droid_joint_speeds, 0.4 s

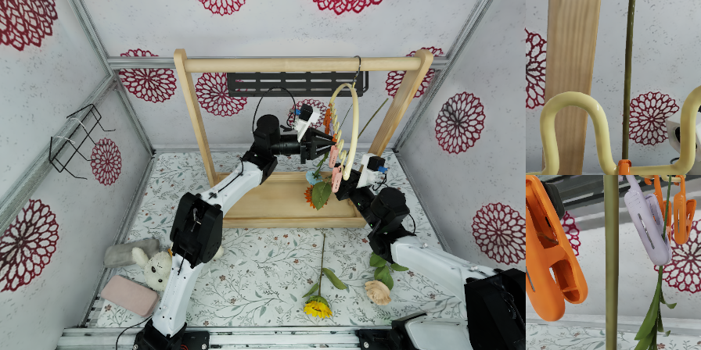R joints 15 81 35 48 -8 17, 407 -171 272, 92 39 8, 40 -87 -28, 3. L joints -31 133 118 29 62 -20, 429 -137 350, -8 -99 11, -99 9 11, 19. Camera -59 59 798, 64 -1 -77, -1 -100 0

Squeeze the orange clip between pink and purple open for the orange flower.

[-0.04, 0.11, 0.02, 0.13, 0.01, 0.06, 1.00, -0.08, 0.18, -0.15, 1.01, -0.37, -0.56, 0.83]
